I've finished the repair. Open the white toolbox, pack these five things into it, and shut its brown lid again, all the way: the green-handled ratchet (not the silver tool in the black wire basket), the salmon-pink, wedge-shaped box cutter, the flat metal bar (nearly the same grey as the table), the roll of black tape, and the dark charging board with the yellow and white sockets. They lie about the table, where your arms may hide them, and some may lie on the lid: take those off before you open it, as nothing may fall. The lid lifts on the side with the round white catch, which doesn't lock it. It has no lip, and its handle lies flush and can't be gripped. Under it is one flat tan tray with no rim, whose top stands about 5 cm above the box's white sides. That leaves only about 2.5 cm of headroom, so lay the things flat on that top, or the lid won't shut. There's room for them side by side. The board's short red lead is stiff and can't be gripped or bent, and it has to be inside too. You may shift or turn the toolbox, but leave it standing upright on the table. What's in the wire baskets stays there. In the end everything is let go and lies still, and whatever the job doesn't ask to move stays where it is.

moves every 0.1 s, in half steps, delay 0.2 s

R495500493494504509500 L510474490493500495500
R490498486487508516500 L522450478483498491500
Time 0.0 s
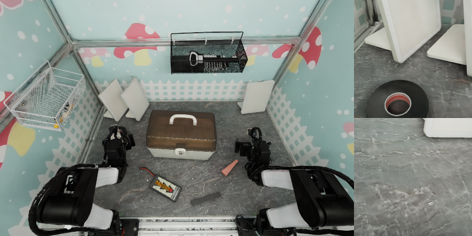C551 R591680359515541590598481493094 L423674363472527592596502529095

R487494481484512524500 L530424471480496486500
R485486481483516525500 L532418469476494486500
R486494477481518527500 L528448458464494485500
R489504472477520526500 L526474448455494488500
R494508477480516519500 L515498452461494493500
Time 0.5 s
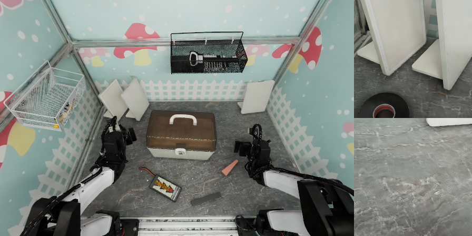C551 R588678356513551585599493489094 L431655360476534591596496527095

R494504477480518519500 L517490450465494494500
R492500476480518519500 L526480448467496494500
R488492476482522521500 L538456446469498492500
R491490482487518516500 L522456457481496495500
R492494478485520516500 L523468451480498497500
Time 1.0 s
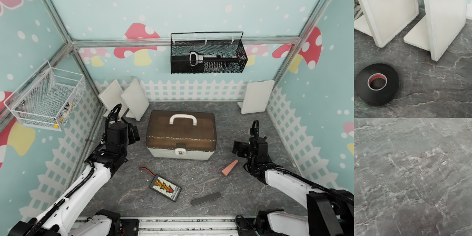C551 R585679352513562577598503481094 L439648354481551584597495525095

R492496474483522517500 L532480447476500500500
R487490471480524519500 L547468443476504500500
R494488479487520514500 L534468457484502499500
R492490474485522514500 L532486459482504501490
R491496470483524513500 L540502456477506504490
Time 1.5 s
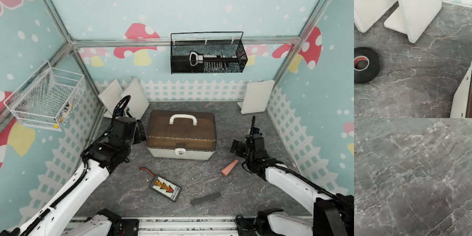C551 R582678349513571570595511472094 L450640347488558581598494519095

R485490469481526515500 L559496454477512504494
R492488476486520510500 L543492465485508503500
R493492472484522509500 L537498466487506504478
R489498468482526509500 L543506465487508506478
R484496465480528511500 L561506464487514506489
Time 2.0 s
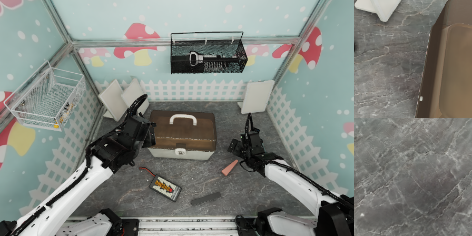C551 R579678345513578561591515461094 L460640341495566575599495510075

R491498472483524507500 L545500473489510504500
R494502466481526505489 L539502474491508505479
R490504464479526502489 L547504474491510505479
R481502460477528504493 L564508469491516505488
R489500468482524501500 L549506478493512505500
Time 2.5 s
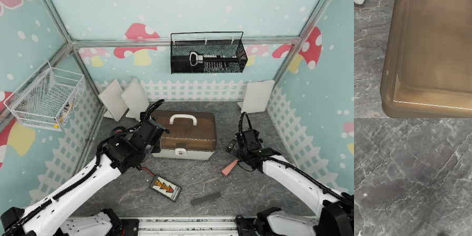C551 R574678340513585551584517449084 L473642335503572570600497499044

R490502464480526498488 L544506479495510505478
R487502457478528498488 L552504479495512503478
R479502456476528498494 L563506477495516503488
R489500461482526497500 L550504480495512503500
R493502460483524493484 L541502485497510504479
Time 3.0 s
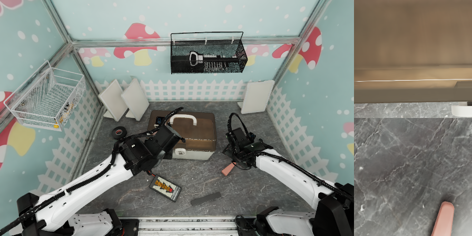C551 R567678335514591538577514438072 L487645330510575566599500486022

R493502460483522491484 L537498486498508502479
R492500466486520489492 L535498486498508502494
R495498471488518490500 L531498487498506502500
R503498474490516490500 L524498490498504502500
R504496476492514488500 L519496493498504500500
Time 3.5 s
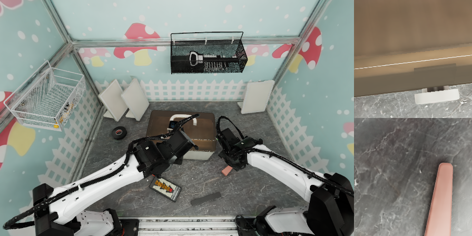C551 R562679330517594529570509430056 L495646327514576564598501478000

R506496479492510488500 L516498493
R503496480494510489500 L516496493498504500500
R505496483494508489500 L517496493
R505496483494508489500 L519496495500504500500
R509494485494506489500 L513494496
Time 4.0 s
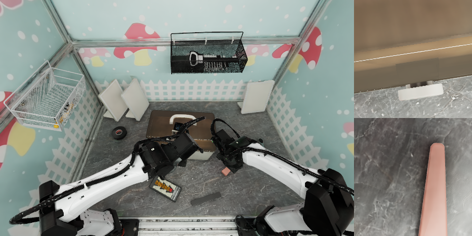C551 R559680328519595524567505426056 L498647326515577562597501475000

R512494488495506491500 L508492499
R514494490495504491500 L504490501
R514494492495502491500 L504490501
R514494492495502491500 L504492501
R512494492497502491500 L504492501
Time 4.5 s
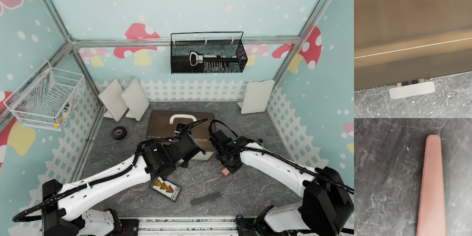C551 R559680327520595522565504424056 L500648325516577562597501474000

R511496494497502491500 L502494500
R509498495499502494500
R507498497
L496502499
L496500499
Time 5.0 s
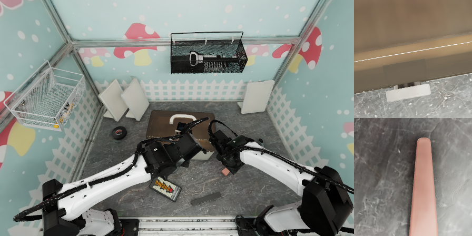C551 R560679326524595521564501423056 L501647326517576562597500474000

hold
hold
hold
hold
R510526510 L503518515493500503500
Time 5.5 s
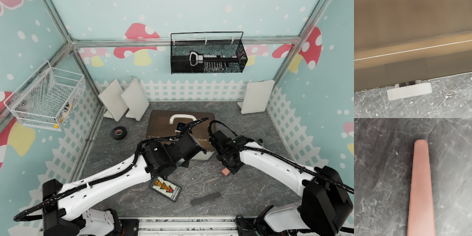C551 R560679326524595521564500423056 L500647325516577562597501474000

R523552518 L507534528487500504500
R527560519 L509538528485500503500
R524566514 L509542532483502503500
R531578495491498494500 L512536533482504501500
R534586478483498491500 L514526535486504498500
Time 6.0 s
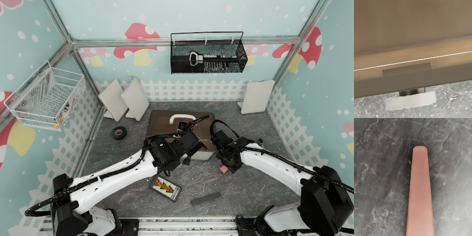C551 R560682331520594528564509424056 L501652329512581557597503476000

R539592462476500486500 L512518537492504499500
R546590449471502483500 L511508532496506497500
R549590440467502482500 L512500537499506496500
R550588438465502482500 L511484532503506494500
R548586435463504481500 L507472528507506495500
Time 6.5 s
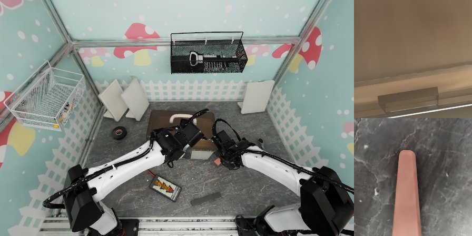C551 R558684336515591538565520427056 L502656336511584553597502476000

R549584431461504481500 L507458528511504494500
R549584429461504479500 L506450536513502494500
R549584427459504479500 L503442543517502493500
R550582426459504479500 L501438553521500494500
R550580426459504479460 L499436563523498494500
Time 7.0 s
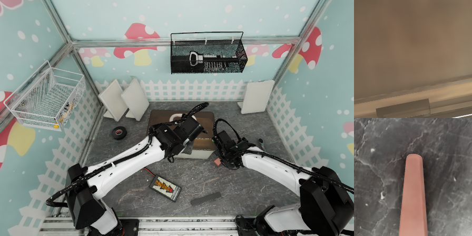C551 R558684338513590541565523428056 L504650338515583554596501472000

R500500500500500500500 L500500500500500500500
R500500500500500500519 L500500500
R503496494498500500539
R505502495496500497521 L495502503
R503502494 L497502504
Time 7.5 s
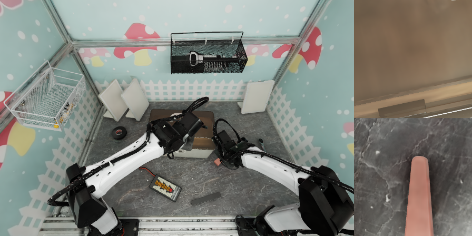C551 R558684338513590542564524427055 L504647339515583554596501472000

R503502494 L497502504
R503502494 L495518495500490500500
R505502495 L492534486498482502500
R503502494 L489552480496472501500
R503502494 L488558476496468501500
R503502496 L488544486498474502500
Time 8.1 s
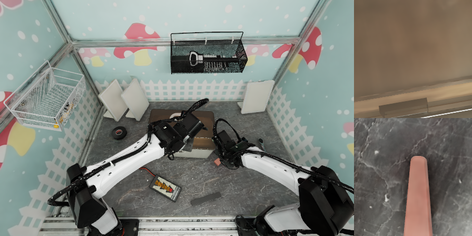C551 R558684338513590541564524427055 L503651337511583554598501479000

R502502498 L491528496500482502500
L493514515500490500500
L493512525
L496510532
L499504538
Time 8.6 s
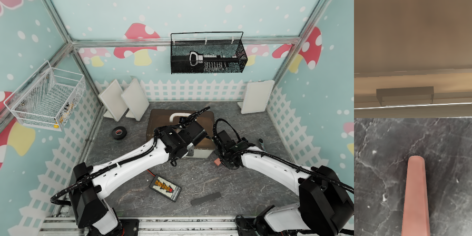C551 R558684338514590541565523427055 L503655336506584554599501487000

L504484537506500499500
L505470531511502498500
L506454538515502497500
L506440546519500495500
L504430558523498494500
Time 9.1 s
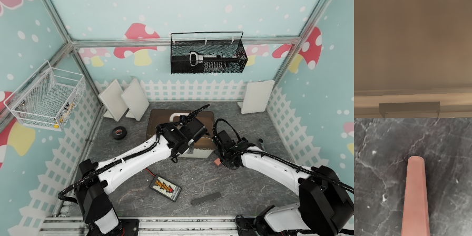C551 R558684338514590541565523427055 L503654339505585553599502487000

L500428567527496495500
L499428577531496495500
L497422587536494494500
L499420595538494494500
L500414602542492493500
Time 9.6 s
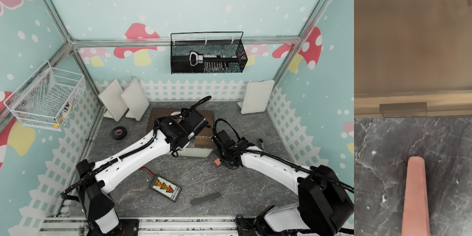C551 R558685338514591540565522427055 L504646343507582557599502484000

L501430586533496498500
L503444574528500501500
L503448578526502501500
L501448586526502501500
L502448592524504500500
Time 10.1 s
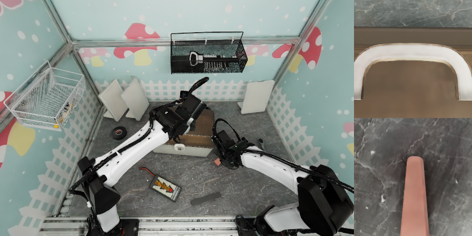C551 R558685338514591540565522427055 L505632361508567574599500488000

L505450596522506500500
L505464574516506501500
L509472573514510500500
L513478577512514500500
L514482568511514498500
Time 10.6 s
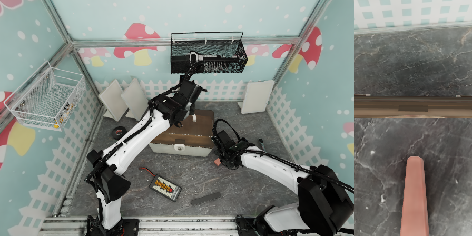C551 R558685338514590540565522427055 L504625375508559580599502489000

L513486577513514498500
L514490580513516498500
L516488570513516496500
L515490578519516495500
L515488578523516494500
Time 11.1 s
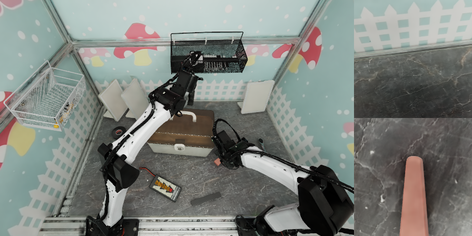C551 R558685338514590540565522427055 L505624389512554583599502484000

L519482575525514494500
L518474572526514492500
L519466562528514493500
L516462549526512492500
L513454543528510493500
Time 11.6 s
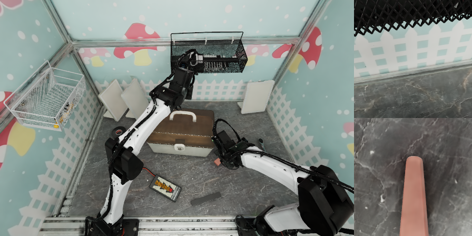C551 R558685338514590540565522427055 L506625401517546587598503480000

L513450539530508491500
L511446539532508491500
L509446538532508491500
L507464530523506494500
L506484523515506497500
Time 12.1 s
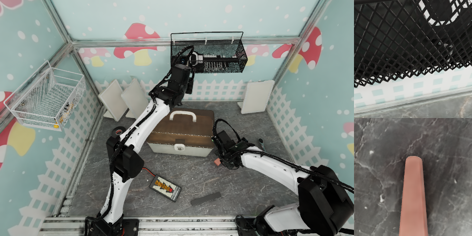C551 R558685338514590540565522427055 L507617407520532593598502478000

L507498517508506499500
L508506514504506501500
L506508513504506501500
L506504511504506501500
L504502511
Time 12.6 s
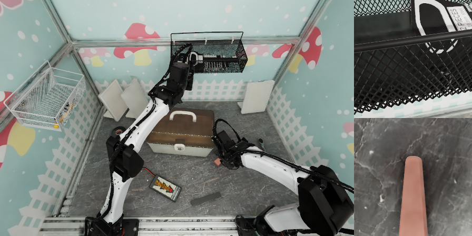C551 R559685338514591540565522427055 L507615409521528594597502478000

L503502507
L504504503
hold
hold
hold
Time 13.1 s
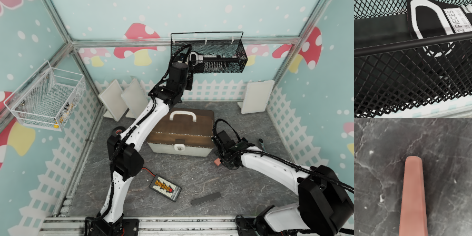C551 R559685338514591540565522427055 L507615410523526594597502476000

hold
R504480501503490507506 L480504476491504496514
R508462499506482511506 L462508453483508491513
R509444504509474516500 L443500429478512488511
R501426516515470521506 L433458417483514479514
R494424521517464521506 L434432411488516476514
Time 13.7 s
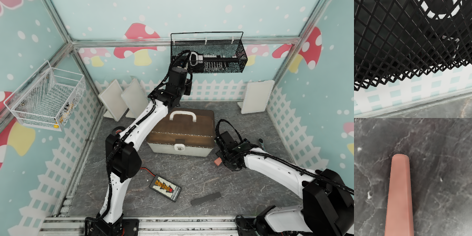C551 R562682335511592538567521429061 L504627406525538589596501472013

R493428519515462521500 L441444410486518475508
R488424520517460521507 L447472411480520478515
R486418524519460522507 L450496414473520479514
R483414527522460522500 L456506417471520481507
R480408533524458525506 L454508415469522480514
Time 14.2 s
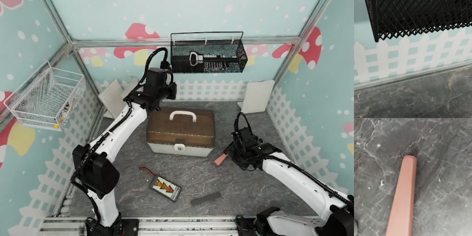C551 R566672333493591540576531443072 L489622392538545581592485465040

R478406533526458525506 L455506411469524480514
R476412532524460523500 L460502416473522481508
R468410531526458523505 L460504414473522481514
R464408532528458525505 L463508412471524481514
R464408532528460523500 L466510417473522483507
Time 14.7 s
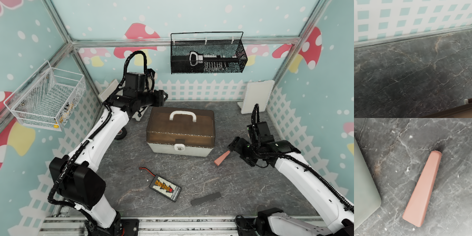C551 R566664334477588541581541458080 L479626382549553569587471461060

R455410537528460523506 L462512416473524483514
R447412537528458525506 L463514410471526483514
R448422540526462523500 L467512413473526483508
R442424541526460525505 L469518409471528481514
R433422543528458527505 L474524404467532480514
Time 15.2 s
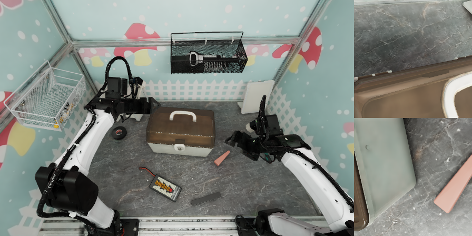C551 R561654336457582539581553477087 L467632371560559554580455460080

R446430541526466523500 L488514419473526483508
R436436541528462525500 L501524423475526483500
R428440542530458528500 L515540429473526483500
R438446542528466523500 L514538444476520486500
R435450543532466524500 L519542453476518486500
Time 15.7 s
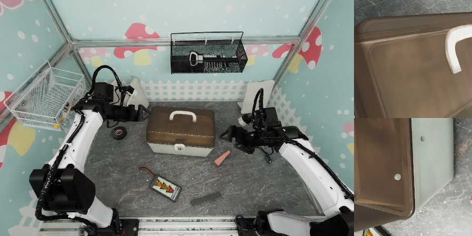C551 R553650339442575531577563493092 L463637361571560537570443458093

R436452541534468524500 L521538461478516486500
R435454545534468524500 L525536464478514486500
R442456542531474520500 L526528468480512488500
R448454540529480517500 L530518469484510489500
R459450537530486515500 L525506474488508490500
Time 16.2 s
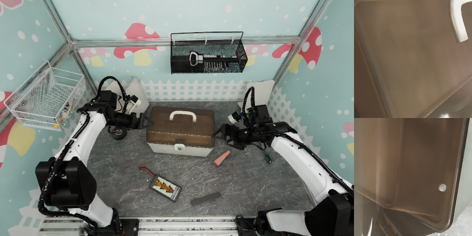C551 R545651342431568524571570505092 L464646357576560525564434460093

R461448536530490513500 L529500475491506492500
R463450536527492511500 L530494481493504493500
R463452534525492510500 L530494481493504493500
R465454535523494510500 L527490483493502495500
R467454537523496510500 L525486482495502495500
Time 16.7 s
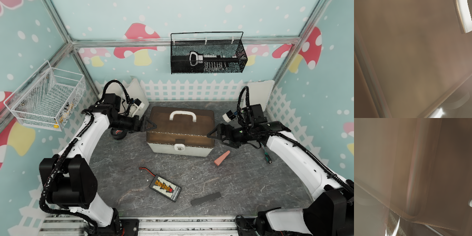C551 R540650342428566522569571511092 L467649355578559521562432460094

R467454537523498510500 L525486482495500495500
R473454538523498508500 L520488481495500495500
R479456537523498508500 L513486482495500495500
R483456538523498508500 L514484480497502495500
R484458536523498508500 L514482478496504497500
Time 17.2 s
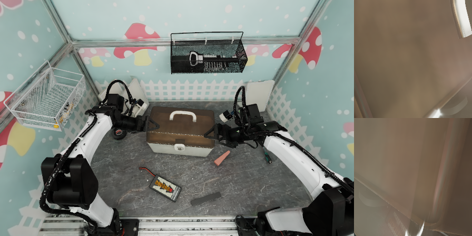C551 R538650342428566522569572511092 L469649356578559521562432461094

R484458536523498508500 L514484478496504497500
R484458536523498508500 L514482478496504497500
R485462530521498508500 L514484478496504497500
R488472522515498507500 L514484480497502495500
R492482513509498504500 L511484482497502495500
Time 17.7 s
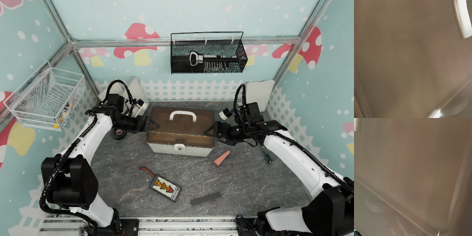C551 R537647345427563525567572516092 L470649356578559521562432461094

R495490507506498503500 L511484486497502493500
R495490507506498503500 L510490490497504493500
R495490505506498503500 L509492494497504493500
R495490505506498503500 L507492493497504493500
R487492506506498503500 L516494493497504493500
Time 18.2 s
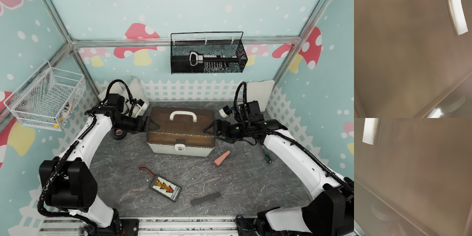C551 R536646346427562527567572516092 L470648354577560521563432462094

R480492509506498503500 L523494494497504493500
R474494510506498503500 L530496493499504494500
R466494510506496503500 L536498494499504494500
R466494508508494503500 L534498494499504494500
R469494505507492505500 L534498492499506494500
R467480504511490508500 L533484496505508493500
R468466507513490506500 L533470498510510492500
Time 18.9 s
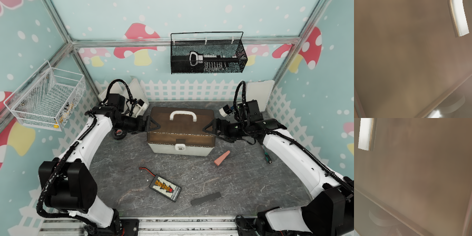C551 R536646348429564529570571514092 L470648354576561523565432465095

R467448514517490507500 L534454504516510491500
R469432517521488508500 L534438512520510489500
R468416523527486509500 L534420524526510490500
R465410524529484509500 L535412535532510489500
R466412533529482509500 L536414547536512490500
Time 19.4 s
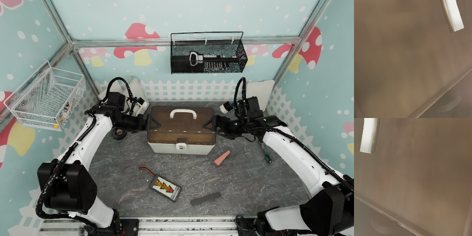C551 R537641351432565534572568515093 L471644356576560525565433463095

R467422537527480509500 L539420556536512490500
R468434541525480508500 L541430566536512490500
R470446541521480508500 L542442574534512490500
R472460546519480505500 L544454583536514490500
R473468550519480505500 L545462589537514488500
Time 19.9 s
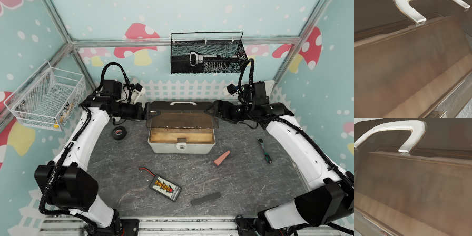C551 R537626363432558546573563527093 L471630364576554536565440452095

R475480550517480505500 L544474595536514490500
R476490553515482505500 L545484599536514490500
R478504553514482502500 L545498601536516490500
R479514551512482502500 L545508599536516492500
R481526547510482502500 L542520597534514492500
